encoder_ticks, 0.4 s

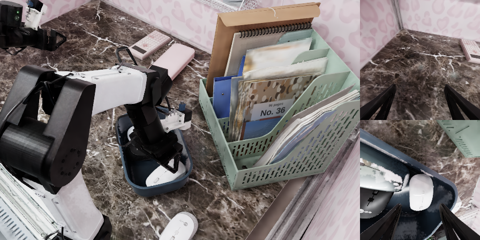R joints 17 90 57 -58 16 22, 258 -275 65, 7 -27 -96, -9 -96 26, 70. L joints 5 89 26 34 -6 -8, 389 354 76, 86 17 -48, 23 -97 7, 89. Camera -39 -567 691, 51 41 -75, 64 -77 1
2243,3069,2696,1394,2231,2297,70,2100,3064,2344,2440,1983,1960,89

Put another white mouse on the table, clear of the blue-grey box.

2226,3084,2650,1467,2232,2265,69,2100,3064,2344,2440,1983,1960,89
